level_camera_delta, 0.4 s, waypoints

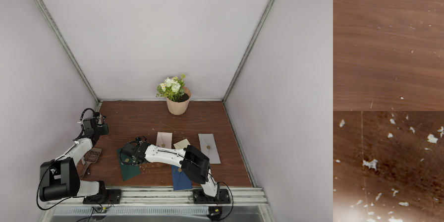R -145 825 306, -9 94 34, 94 -2 33, 79. L -433 775 497, -13 66 74, 98 0 17, 0. Camera 903, 0 77 63, 100 1 0

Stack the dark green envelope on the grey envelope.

R390513474506491496501 L500500500
